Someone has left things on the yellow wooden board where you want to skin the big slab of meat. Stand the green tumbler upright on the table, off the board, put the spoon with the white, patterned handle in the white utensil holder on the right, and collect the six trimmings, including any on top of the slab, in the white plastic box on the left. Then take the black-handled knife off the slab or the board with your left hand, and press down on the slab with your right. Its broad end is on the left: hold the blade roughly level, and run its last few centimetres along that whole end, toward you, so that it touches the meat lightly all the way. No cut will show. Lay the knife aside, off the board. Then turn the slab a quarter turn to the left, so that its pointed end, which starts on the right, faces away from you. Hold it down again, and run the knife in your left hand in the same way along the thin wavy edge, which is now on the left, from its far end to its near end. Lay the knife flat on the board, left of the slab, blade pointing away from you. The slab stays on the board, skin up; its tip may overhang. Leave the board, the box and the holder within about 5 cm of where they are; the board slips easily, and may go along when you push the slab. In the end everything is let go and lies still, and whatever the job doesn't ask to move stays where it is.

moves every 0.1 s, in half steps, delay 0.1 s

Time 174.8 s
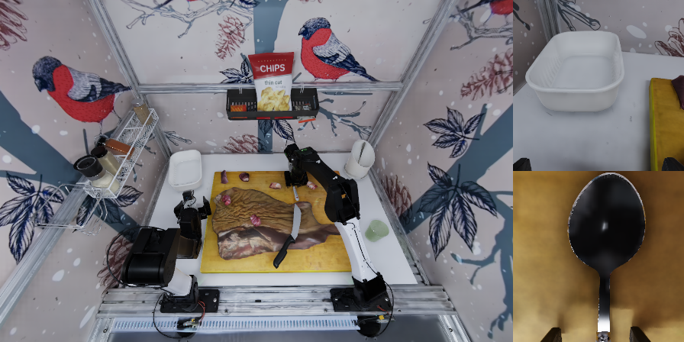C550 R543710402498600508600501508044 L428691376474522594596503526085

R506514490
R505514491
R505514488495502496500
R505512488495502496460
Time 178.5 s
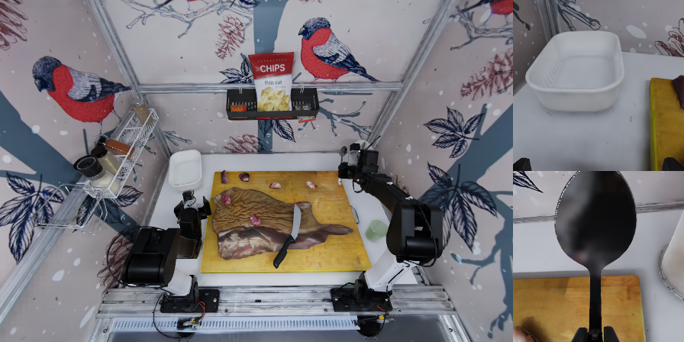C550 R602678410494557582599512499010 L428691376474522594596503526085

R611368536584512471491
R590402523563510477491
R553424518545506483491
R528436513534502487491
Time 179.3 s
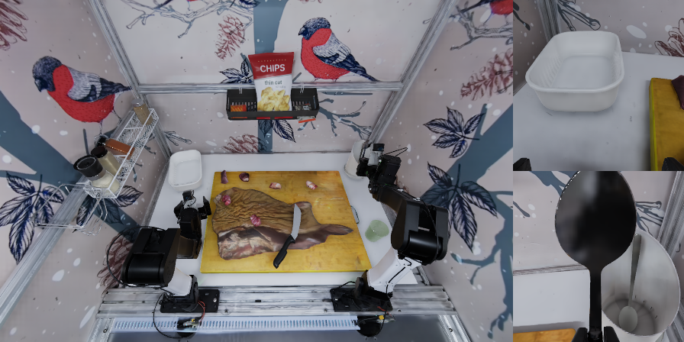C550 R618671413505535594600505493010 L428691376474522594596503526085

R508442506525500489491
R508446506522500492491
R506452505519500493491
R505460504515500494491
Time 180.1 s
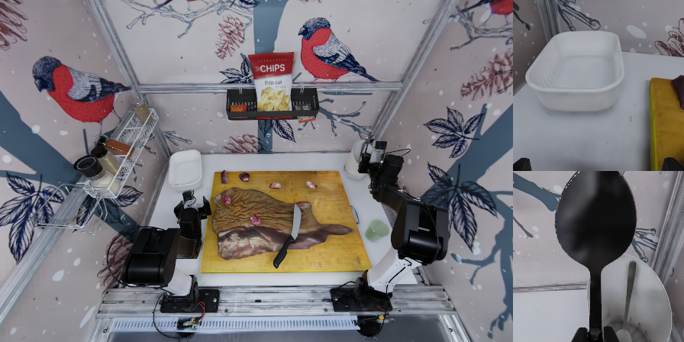C550 R619665415505524597600501494010 L428691376474522594596503526085

R500494497
hold
hold
R500506500
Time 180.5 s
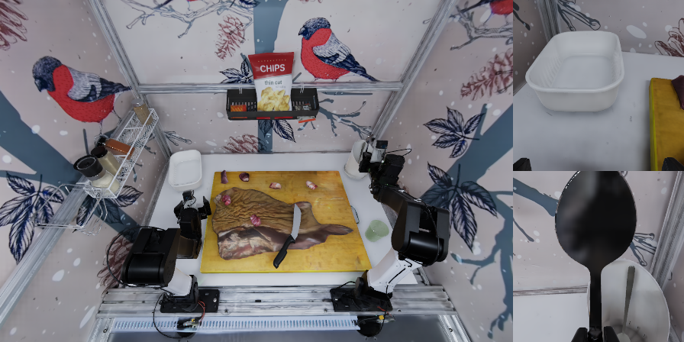C550 R619663415505523597600501494010 L428691376474522594596503526085

R500506500
R500506500
R500506500
R500506500
R500506500
R500504500
R507508514
R514514527496498502491
R530516554
R545516577
R554516588500500500491
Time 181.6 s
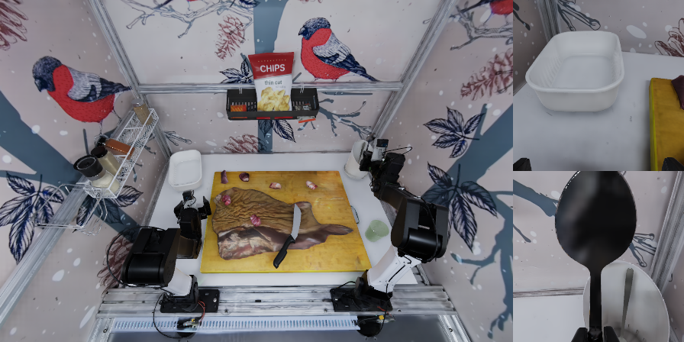C550 R622664420505524597600501495010 L428691376474522594596503526085

R553518586504500498491
R540532568505500497491
R527544549508500496491
R515560528505500497491
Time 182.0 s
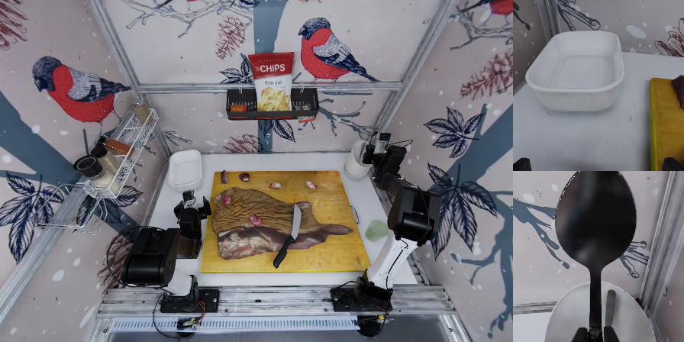C550 R630669430506523597600501493010 L428691376474522594596503526085

R509562521505498497491
R505560512
R502564507501500498491
R502562504
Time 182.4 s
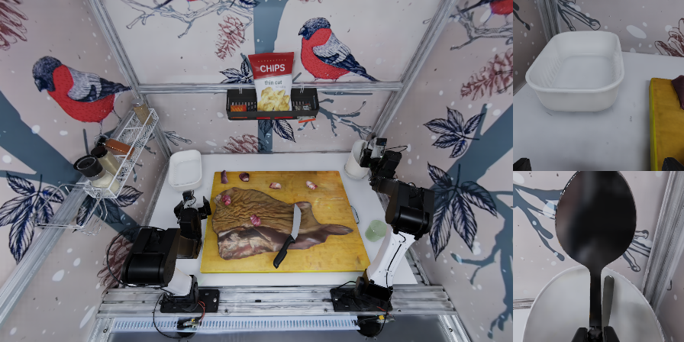C550 R630678432506522597600501494010 L428691376474522594596503526085

R503556505
R502556504498500499491
R502562504497500500491
R500552503
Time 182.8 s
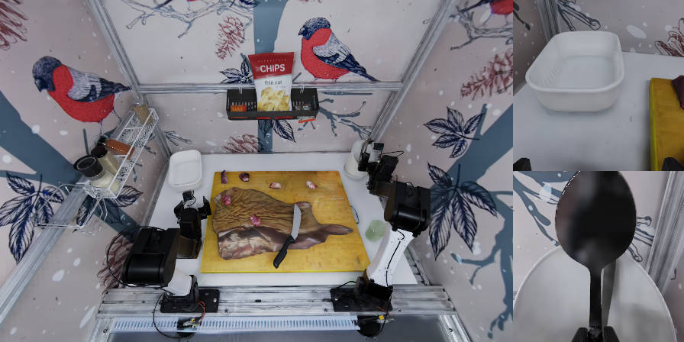C550 R630684432506523597600501494010 L428691376474522594596503526085

R500540503
R502528504497500500517
R502522504500500500517
R502522504498500499513
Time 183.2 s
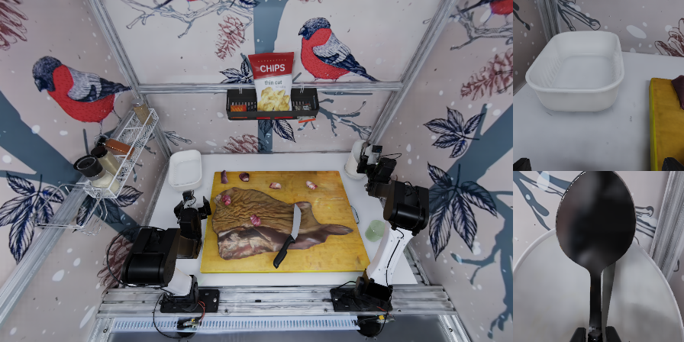C550 R630686432506524597600501494018 L428691376474522594596503526085

R502524504
R500522503
R500522500
R500522500493500502500
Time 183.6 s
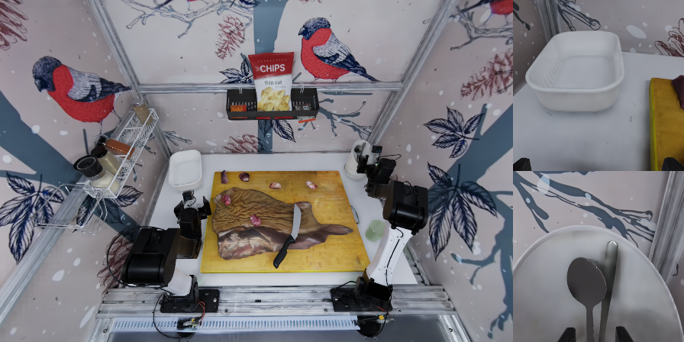C550 R631686432506521598600500494025 L428691376474522594596503526085

R500522500493500502500
R500522500493500502500
R498522499493500502500
R497522497493500502500
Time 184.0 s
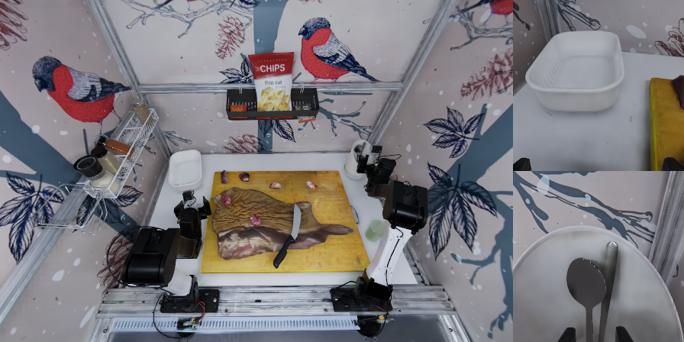C550 R631686433506521598600500494025 L428691376474522594596503526085

R498520496493500502500
R498520496493500502500
R498520496493500502500
R498520496493500502500
R500518497493500502500
R500518497493500502500
R500516497493500502500
R500516497
R500514497
R498514496
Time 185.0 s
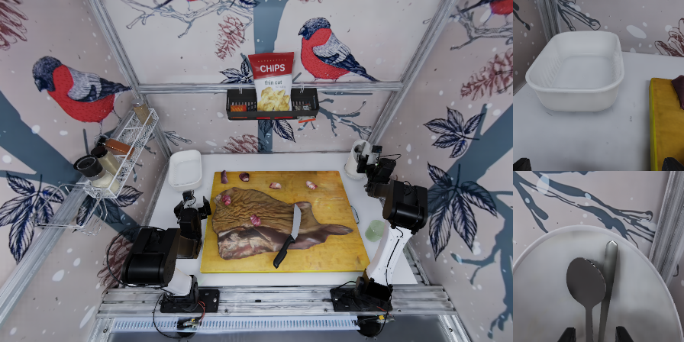C550 R631686433506521598600500494025 L428691376474522594596503526085

R498514496
R500514497
R498514496
R498514496
R500514497
R500514497
R498492496
R498470496
R493438481
R488406464
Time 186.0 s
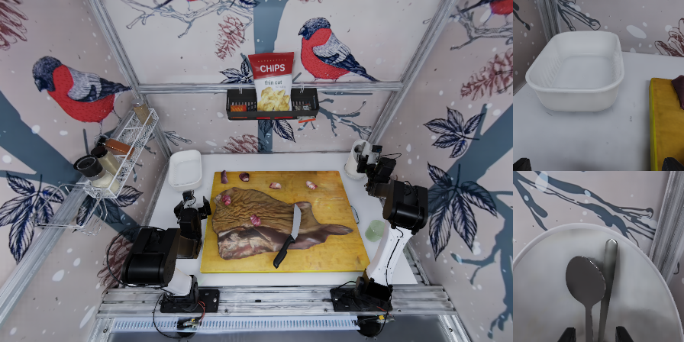C550 R631687433506524597600501494025 L428691376474522594596503526085

R479382432
R469354409514500496500
R471338413525500492500
R480330431535500490500
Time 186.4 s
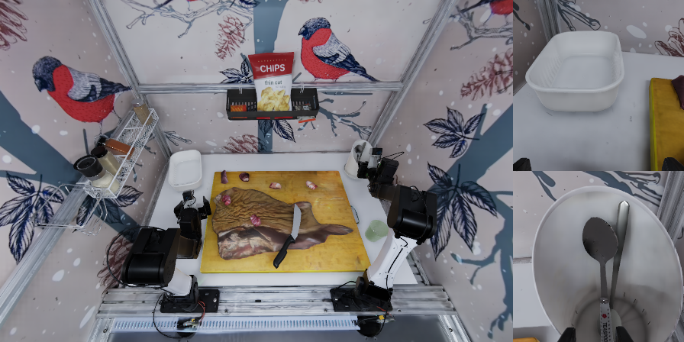C550 R626686420504539592600505494025 L428691376474522594596503526085

R491350464537500490500
R500380484533500491500
R503396500531500492500
R503396503531500492500
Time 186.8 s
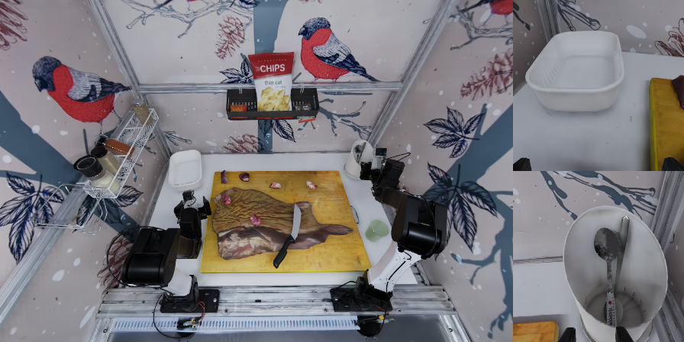C550 R624679413504538592600504494025 L428691376474522594596503526085

R503394503533500491500
R503390505535500490500
R503392505533500491500
R503404505531500492500
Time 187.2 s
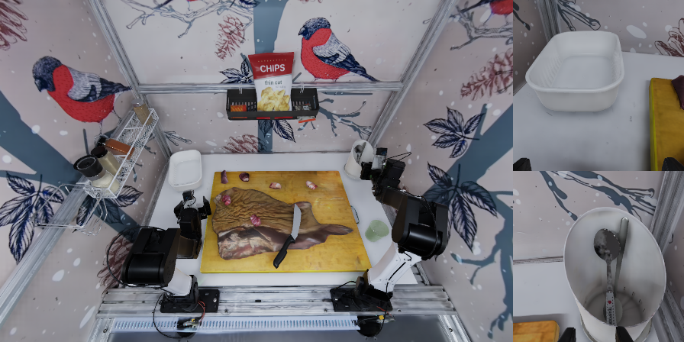C550 R624675413505535594600503494025 L428691376474522594596503526085

R502430507524500494500
R502458507517500496500
R502478507511500499500
R502488507506500500500
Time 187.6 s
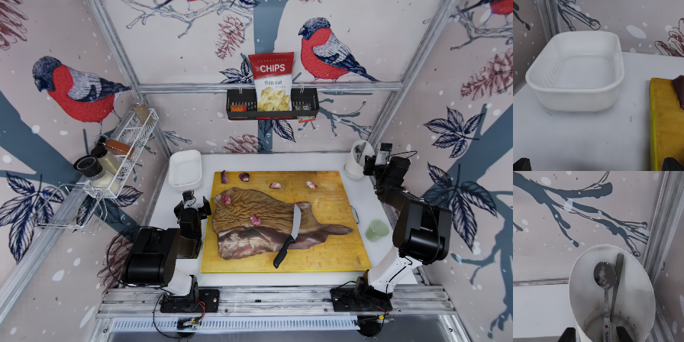C550 R624667414505525597600501494025 L428691376474522594596503526085

R502496504
hold
R502504501
R500504503
R502504501
R502504501
R502504501
R502504501
R502504501
hold
R484534491480494496505
R466564482461488493505
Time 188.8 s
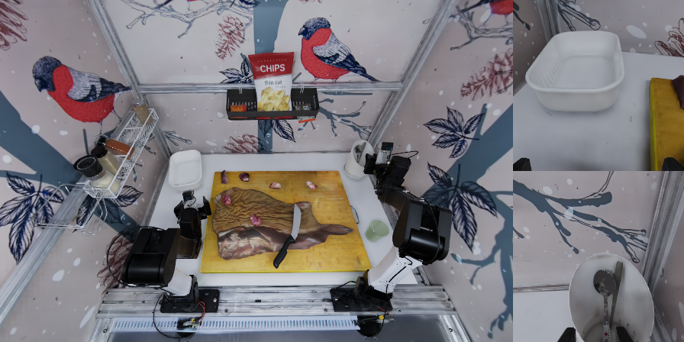C550 R624666414505525597600501494027 L428691376474522594596503526085

R436584467439478488511
R412586455429470485509
R386574446423460480514
R377562435418454476509
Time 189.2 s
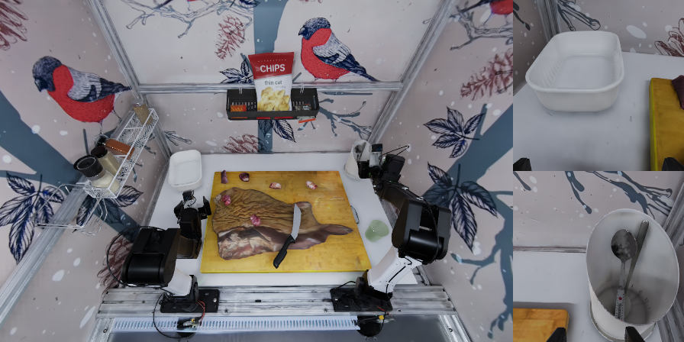C550 R617676412498548588600497504040 L428691376474522594596503526085

R382556429418450473512
R388558424418448470507
R394574421414448469511
R396594415408448470507
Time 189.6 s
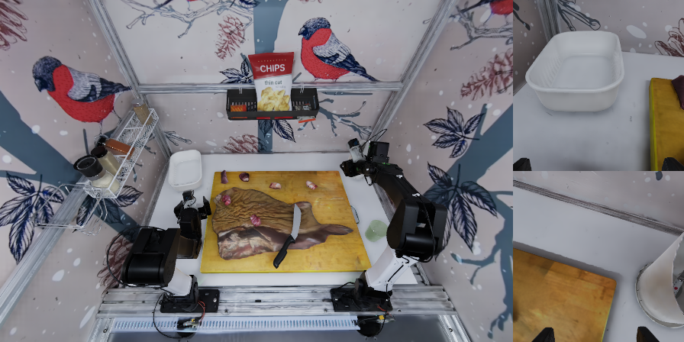C550 R596676408486575565593488534057 L428691376474522594596503526085

R399594412409446468506
R403582410412442468500
R412568418421444470500
R417558425428446471500
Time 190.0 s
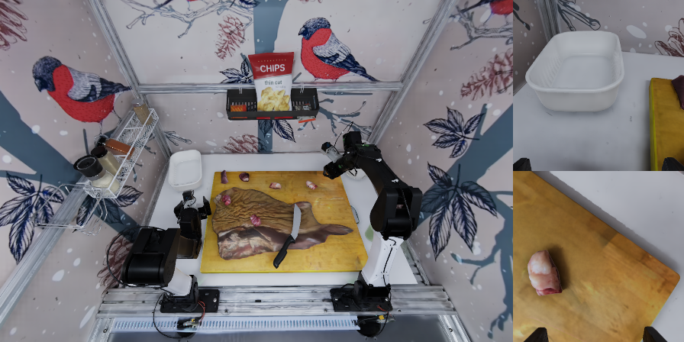C550 R579684406484593532579492561062 L428691376474522594596503526085

R430548449446458478500
R439538473463468485500
R469528471472482490500
R490522463478490492500
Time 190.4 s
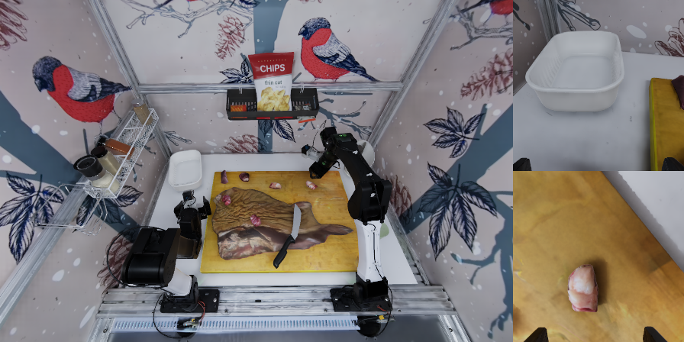C550 R566688408487598517566496575062 L428691376474522594596503526085

R503518456480494493500
R507516461482496493500
R507516464484496494500
R506514465484496494500
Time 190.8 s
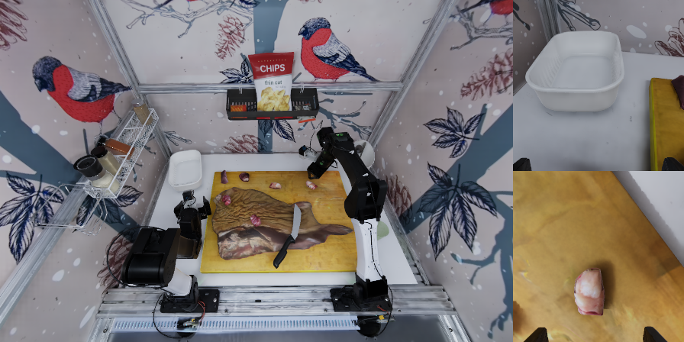C550 R567689406488598514565497576062 L428691376474522594596503526085

R504514470485496496500
R501510477490496497500
R500508487494498498500
R500506494
